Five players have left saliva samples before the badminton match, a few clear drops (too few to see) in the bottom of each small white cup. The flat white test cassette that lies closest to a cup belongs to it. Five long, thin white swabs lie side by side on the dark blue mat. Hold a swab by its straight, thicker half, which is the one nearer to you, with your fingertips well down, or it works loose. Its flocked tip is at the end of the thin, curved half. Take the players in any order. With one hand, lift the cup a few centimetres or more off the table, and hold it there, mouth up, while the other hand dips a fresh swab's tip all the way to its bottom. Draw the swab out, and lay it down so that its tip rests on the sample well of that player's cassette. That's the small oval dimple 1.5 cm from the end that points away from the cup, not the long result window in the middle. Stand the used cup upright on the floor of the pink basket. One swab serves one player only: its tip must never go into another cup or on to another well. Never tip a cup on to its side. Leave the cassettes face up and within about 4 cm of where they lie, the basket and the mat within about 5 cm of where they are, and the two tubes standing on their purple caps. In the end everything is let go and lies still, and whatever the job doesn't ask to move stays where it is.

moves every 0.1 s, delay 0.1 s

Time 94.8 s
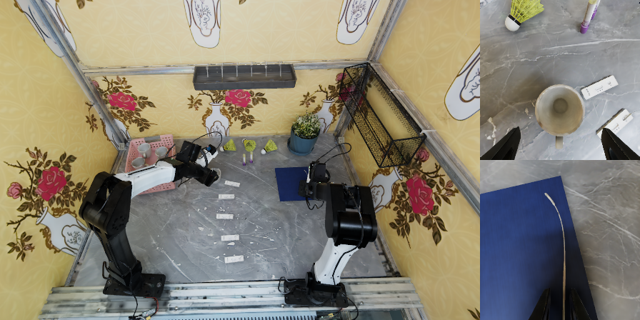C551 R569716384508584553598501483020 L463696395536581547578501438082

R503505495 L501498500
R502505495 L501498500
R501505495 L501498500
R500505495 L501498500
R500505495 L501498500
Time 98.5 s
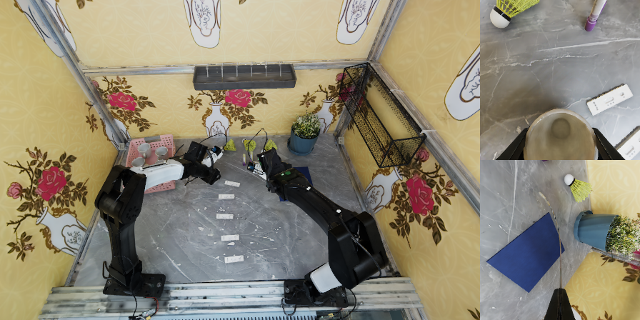C551 R533674380526566570517425564001 L467704399536583543576500435061

R428425513528466458500 L502466476494549504500
R427439511526471459500 L501469482497553499500
R427451509524476459500 L498480485498553496500
R426463510520481466500 L496495485498547495500
R425468512518484475500 L497501487498541493500
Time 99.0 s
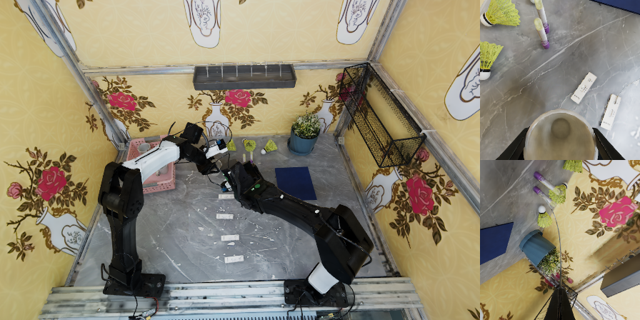C551 R506665380521540589443431545001 L470690400551583521533504406061

R433467517515489490500 L497501491498527494500
R441463520514492502500 L497498496498515495500
R455459520513495510500 L497496493498507496500
R463459519512496513500 L498495493497504496500
R472460513511497514500 L497496492497503496500
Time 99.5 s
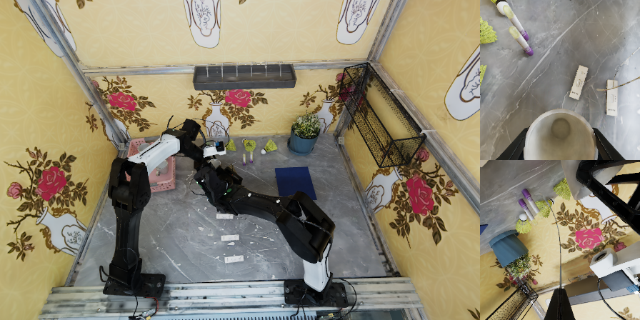C551 R487669385520531593422448534001 L470692401557582509509504400061

R477461509510496513500 L497496492497503497500
R481460506510496513500 L497496493497502497500
R482460505510496513500 L496496493496502497500
R482460505510496514500 L497497494497501497500
R482460505510496514500 L498497495498501498500
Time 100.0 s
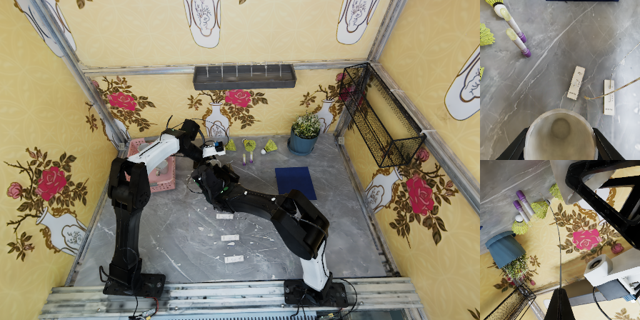C551 R485669387520531593422448534001 L469692400558581506507503400061

R483463504509497513500 L500497497
R487471502508497511500 L501498497
R492479501505498508500 L500498498
R495484501504498507500 L501498498
R497487500503498506500 L501498498
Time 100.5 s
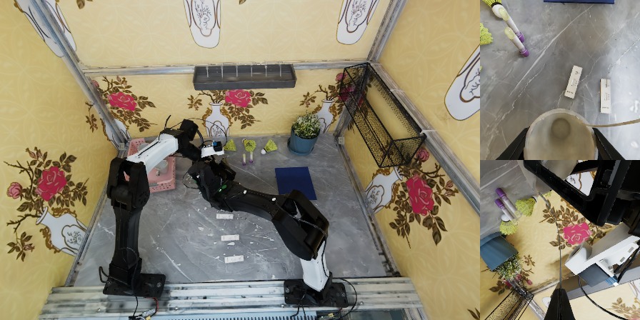C551 R481662388516526595425440529001 L469691399560580505507501400061

R499491500502499504500 L501499499
R501497500
R501504500
R502506500
R502506500
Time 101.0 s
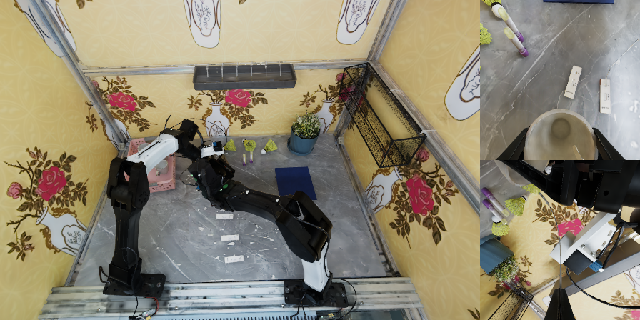C551 R480658388513523596429435525001 L469692399560580505507501400061

R502506500 L500498500
R502506500 L500497501
R502506500 L500497501
R502506500 L500497501
R502506499 L500497501
R501506499 L500497501
R501506500 L500498501
R501504500
R501504500
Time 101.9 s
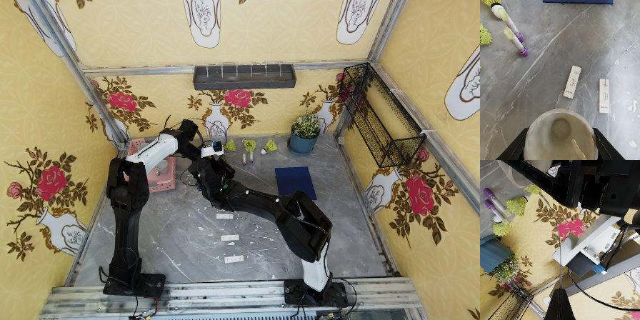C551 R480658388513524596428435526001 L469691399560580505507501400061

R501503500
R500502500
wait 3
R499503502501501501500
R498505504502501502500
R495514506502501502500
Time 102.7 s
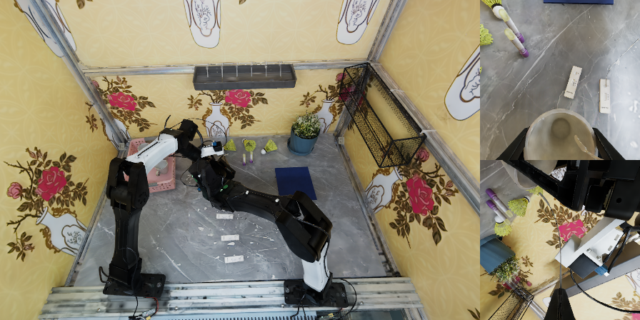C551 R480659388513524596428436526001 L469691399560580505507501400061

R493522507502501503500
R491530507
R491533506
R492530505502501501500
R492527504
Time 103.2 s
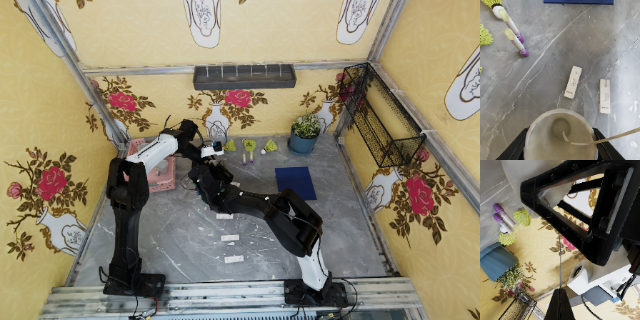C551 R478669389513525596428436527001 L469691399560580505507501400061

R493522502502500501500
R494518501
R495512500501500501500
R496507500
R496504500
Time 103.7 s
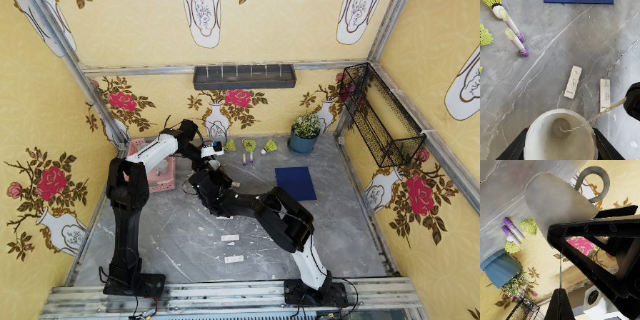C551 R477678390514526596428437527001 L469691399560580505507501400061

R496503500
R496503499
R496503499
R496503499
R497502499
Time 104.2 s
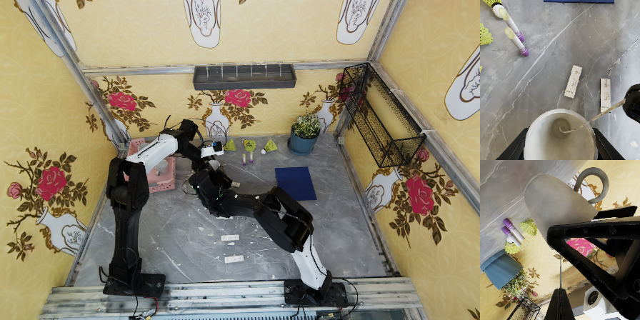C551 R476678390513525596428436527001 L469691399559580505507502400061

R498502500
hold
hold
hold
hold
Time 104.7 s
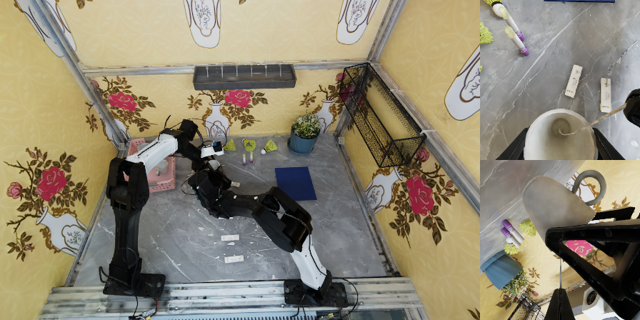C551 R476678390514524596429435527001 L468691399559580506507502400061

R503495498499500497500
R506489496498500496500
R511473494497500496500
R516458492497500495500
R520440491499501497500
R521426492502501501500
R525433489503501505500 L494492500498495502500
R530445486504501507500 L487485499497490504500
